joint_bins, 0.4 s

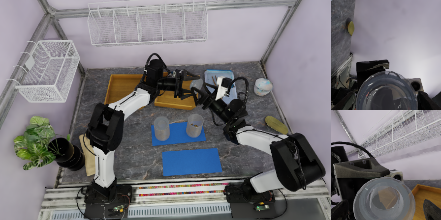R joints 22 85 35 59 -17 29, 382 -94 258, 77 62 15, 62 -65 -44, 91. L joints -29 116 88 16 63 -97, 395 -77 255, -3 -100 -9, 31 -9 95, 71. Camera -126 38 888, 53 2 -85, 0 -100 -2

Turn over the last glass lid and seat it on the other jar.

128 128 128 128 128 128 174 128 128 128 128 128 128 171
